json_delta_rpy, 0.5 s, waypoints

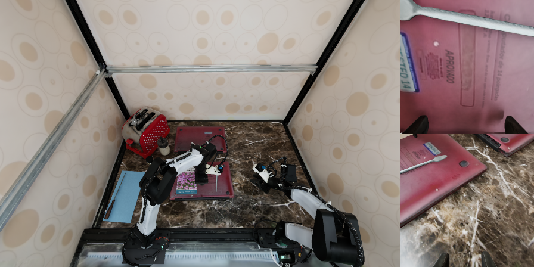R 266 -223 71, 48 63 -61, 79 -61 0, 33. L 289 56 39, -2 -4 -100, -100 -5 2, 73. Camera -105 66 907, 63 0 -77, 0 -100 0

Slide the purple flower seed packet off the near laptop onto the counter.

{"right": {"position": {"x": 0.7, "y": -0.5, "z": 0.4}, "rotation": {"roll": 0.1, "pitch": -0.2, "yaw": 0.1}, "grip": 0.36}, "left": {"position": {"x": 0.9, "y": 2.0, "z": -5.9}, "rotation": {"roll": 0.3, "pitch": -0.4, "yaw": 0.7}}}
